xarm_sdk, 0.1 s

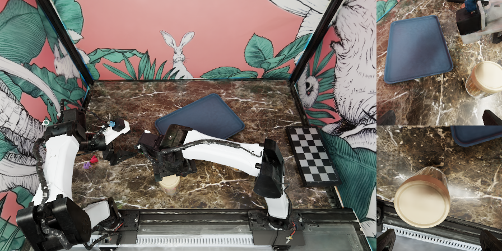R 132 65 160, 5 4 -100, 24 -97 -3, 93. L 221 224 221, 29 -77 -56, -94 -34 -3, 93. Camera -139 8 871, 55 1 -83, 0 -100 -2
right.set_servo_cartesian([132.1, 64.9, 159.9, -178.2, -3.2, 14.0])
right.set_gripper_position(850)
left.set_servo_cartesian([221.1, 224.2, 221.3, -176.9, -55.6, -72.8])
left.set_gripper_position(850)

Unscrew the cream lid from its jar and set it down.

right.set_servo_cartesian([118.6, 66.6, 155.9, -180.4, -0.1, 14.6])
left.set_servo_cartesian([210.8, 214.8, 232.7, -180.3, -58.1, -72.9])
